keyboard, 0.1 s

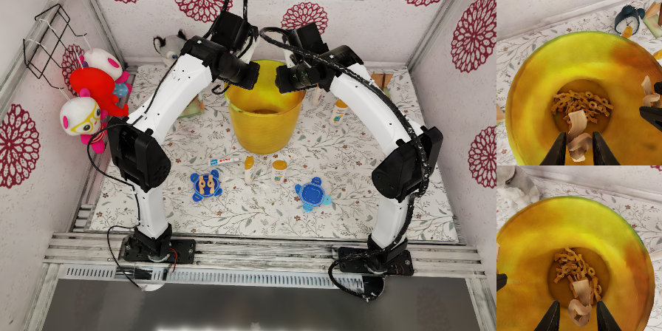R 95 614 610, -30 76 58, 94 13 31, 31. L -1 607 616, 36 78 51, 88 -10 -47, 24. Camera 873, -1 87 49, 100 1 0

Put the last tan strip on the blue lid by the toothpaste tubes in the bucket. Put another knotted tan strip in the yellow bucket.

R> z20 L> f1 w1 z16
